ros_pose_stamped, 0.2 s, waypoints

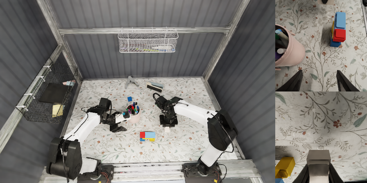R 242 -130 73, -3 -2 -100, -4 -100 2, 31. L 236 140 120, 5 -68 -73, -100 -8 0, 59. Camera -128 60 889, 63 -1 -77, -3 -100 -1
right_pose: {position: {x: 0.2425, y: -0.1297, z: 0.0729}, orientation: {x: 1.000, y: -0.021, z: -0.017, w: 0.010}}
right_gripper: {position: 0.0310}
left_pose: {position: {x: 0.2365, y: 0.1404, z: 0.1202}, orientation: {x: 0.683, y: -0.631, z: 0.269, w: 0.250}}
left_gripper: {position: 0.0592}

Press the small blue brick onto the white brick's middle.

right_pose: {position: {x: 0.2398, y: -0.1221, z: 0.0963}, orientation: {x: 0.999, y: 0.049, z: -0.006, w: 0.003}}
right_gripper: {position: 0.0176}
left_pose: {position: {x: 0.2484, y: 0.1620, z: 0.1201}, orientation: {x: 0.685, y: -0.638, z: 0.248, w: 0.248}}
left_gripper: {position: 0.0602}
